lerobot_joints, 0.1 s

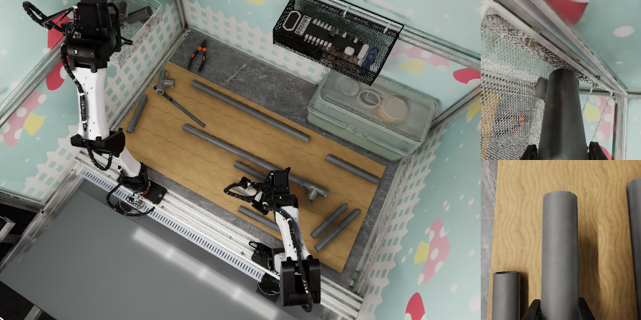R joints 33 70 37 -36 -29 -51, 164 -105 67, -1 57 -82, 100 0 -1, 27. L joints 20 94 134 -74 -18 -85, 337 495 447, 61 59 -54, 56 16 81, 33. Camera -76 -184 1206, 28 16 -95, 49 -87 0
{"right_j1.pos": 32.5, "right_j2.pos": 69.9, "right_j3.pos": 37.1, "right_j4.pos": -36.0, "right_j5.pos": -29.0, "right_j6.pos": -51.2, "right_grip.pos": 29, "left_j1.pos": 20.1, "left_j2.pos": 94.3, "left_j3.pos": 134.4, "left_j4.pos": -73.7, "left_j5.pos": -17.9, "left_j6.pos": -85.0, "left_grip.pos": 35}

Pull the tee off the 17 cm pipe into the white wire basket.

{"right_j1.pos": 32.5, "right_j2.pos": 70.0, "right_j3.pos": 37.3, "right_j4.pos": -36.0, "right_j5.pos": -28.8, "right_j6.pos": -51.2, "right_grip.pos": 0, "left_j1.pos": 21.1, "left_j2.pos": 98.6, "left_j3.pos": 138.9, "left_j4.pos": -81.3, "left_j5.pos": -15.3, "left_j6.pos": -86.0, "left_grip.pos": 0}
